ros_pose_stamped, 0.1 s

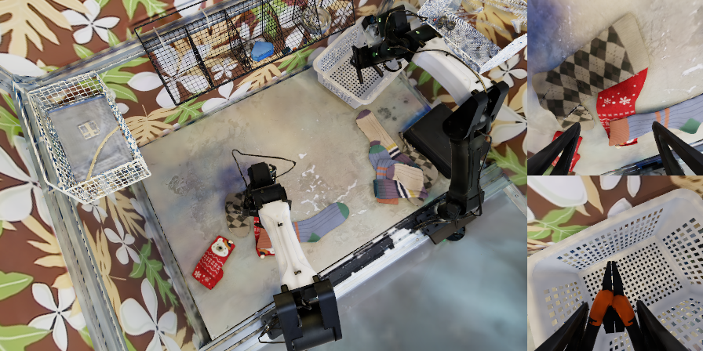R 598 -335 137, 55 -6 -83, -14 -99 -2, 62. L 303 224 75, 4 -2 -100, -60 -80 -1, 95. Camera 207 288 856, 25 -14 -96, -50 -87 0
right_pose: {position: {x: 0.5982, y: -0.3354, z: 0.1368}, orientation: {x: 0.954, y: -0.072, z: 0.291, w: 0.010}}
right_gripper: {position: 0.0620}
left_pose: {position: {x: 0.3030, y: 0.2238, z: 0.0754}, orientation: {x: 0.948, y: -0.316, z: 0.020, w: 0.004}}
left_gripper: {position: 0.0945}

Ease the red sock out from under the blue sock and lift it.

right_pose: {position: {x: 0.5945, y: -0.3402, z: 0.1389}, orientation: {x: 0.955, y: -0.076, z: 0.286, w: 0.014}}
right_gripper: {position: 0.0229}
left_pose: {position: {x: 0.2948, y: 0.2282, z: 0.0694}, orientation: {x: 0.948, y: -0.317, z: -0.007, w: 0.003}}
left_gripper: {position: 0.0950}
